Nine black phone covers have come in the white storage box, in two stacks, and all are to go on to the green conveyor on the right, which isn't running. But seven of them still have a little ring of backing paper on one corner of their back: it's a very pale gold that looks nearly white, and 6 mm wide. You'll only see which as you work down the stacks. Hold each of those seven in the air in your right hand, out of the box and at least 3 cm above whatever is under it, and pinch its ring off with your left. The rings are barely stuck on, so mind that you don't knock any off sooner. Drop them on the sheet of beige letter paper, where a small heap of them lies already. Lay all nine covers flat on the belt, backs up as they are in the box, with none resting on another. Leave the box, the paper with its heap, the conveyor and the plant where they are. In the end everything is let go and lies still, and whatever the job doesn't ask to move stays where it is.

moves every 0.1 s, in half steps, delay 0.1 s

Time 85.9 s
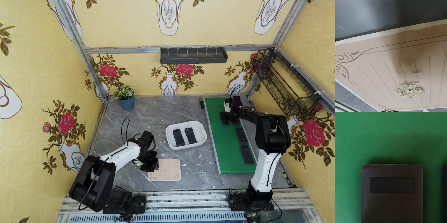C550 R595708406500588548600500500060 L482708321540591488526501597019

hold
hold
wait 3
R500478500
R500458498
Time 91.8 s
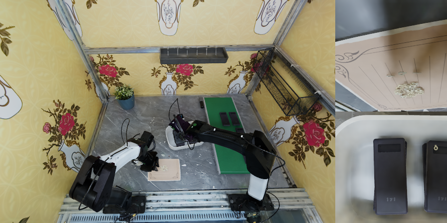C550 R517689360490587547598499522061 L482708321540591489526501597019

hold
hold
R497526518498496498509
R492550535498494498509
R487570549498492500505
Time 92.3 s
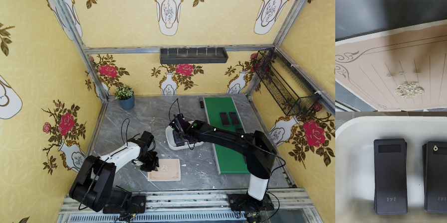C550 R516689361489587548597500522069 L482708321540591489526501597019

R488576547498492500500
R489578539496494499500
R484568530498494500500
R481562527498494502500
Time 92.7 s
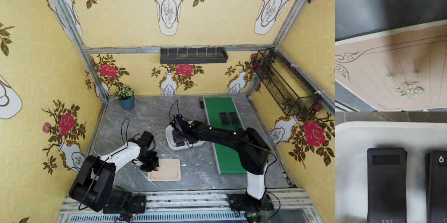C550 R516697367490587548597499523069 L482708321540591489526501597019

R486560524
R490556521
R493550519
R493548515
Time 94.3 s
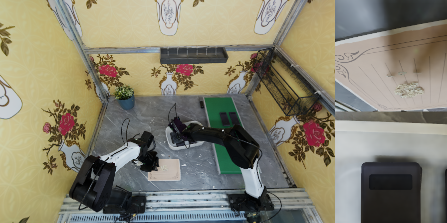C550 R514710371489588546597499525069 L482708321540591489526501597019

hold
hold
hold
hold
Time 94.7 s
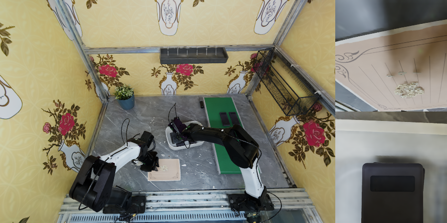C550 R513710371488588546597500526069 L482708321540591489526501597019

R500498500502500500460
R500498500500500500460
R500500500500500500460
R500500498500500500460
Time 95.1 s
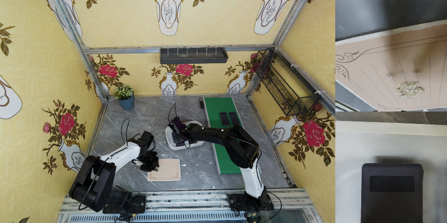C550 R513710371488588546597500526047 L482708321540591489526501597019

R500488500500500500460
R500476500500500500460
R501430492
R502384486
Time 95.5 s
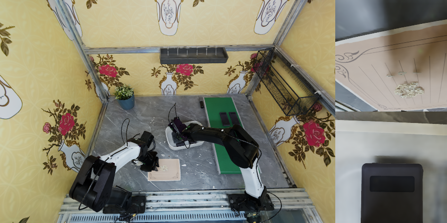C550 R514709371489589545597499526047 L482708321540591489526501597019

R533364488502502502490
R565356491505506505490
R589400492504508503490
R605454494500510498490
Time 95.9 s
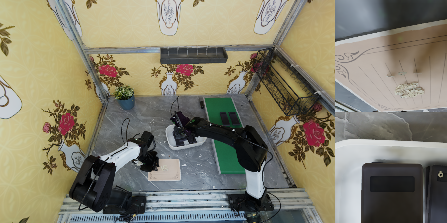C550 R520690371488587548597501523047 L482708321540591489526501597019

R605496492497508495490
R571506490496504497490
R562490497502502502490
R558476504507502507490
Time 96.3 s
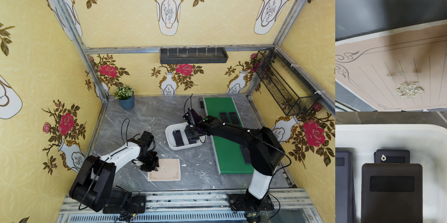C550 R535694370495590544598497518047 L482708321540591489526501597019

R574474507509504508490
R557474508509504508490
R555476510507502505490
R557480508507502505490
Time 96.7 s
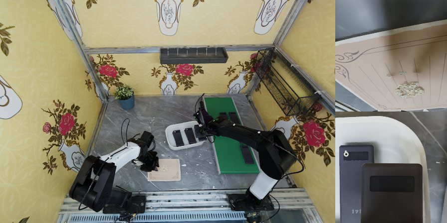C550 R548694371496589545599498513047 L482708321540591489526501597019

R572484505507502505490
R558482506507502505490
R555480508507502505490
R557480510509502506490
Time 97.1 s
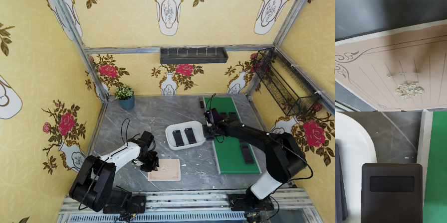C550 R560695371498589545600498509047 L482708321540591489526501597019

R570486506507502505490
R558484506508502503490
R555482508508502503490
R557484508508500503490
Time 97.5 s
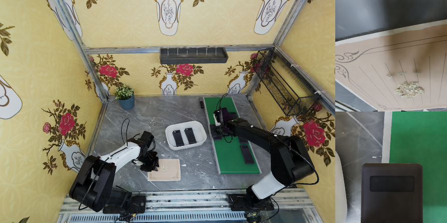C550 R570696372499590545600498505047 L482708321540591489526501597019

R572486507508502503490
R558484506508502503490
R554486508509500504490
R555488508509500504490
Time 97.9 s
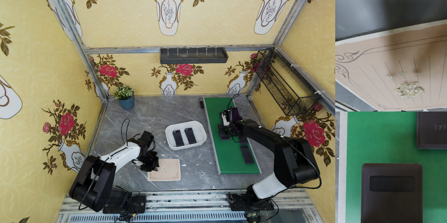C550 R583697372501590545600498501047 L482708321540591489526501597019

R564492507508500503490
R555490508508500501490
R529500509510496502490
R509512508510494502490
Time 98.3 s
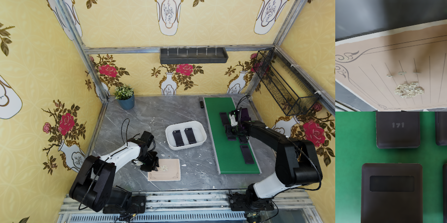C550 R594699372503589545600498497047 L482708321540591489526501597019

R499520506508494503490
R498520510508496503490
R500518512508498503490
R502518511506498503490
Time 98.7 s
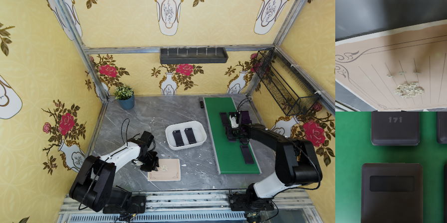C550 R594703372501589546600499499047 L482708321540591489526501597019

R501514508
R501512508
R499514506
R501514506
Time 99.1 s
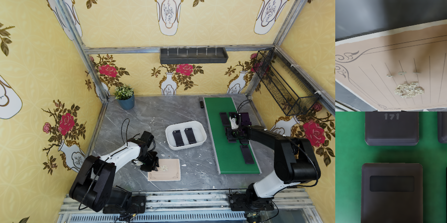C550 R595706372501588547600499499047 L482708321540591489526501597019

R499510506
R497502506
R495498505
R495498503
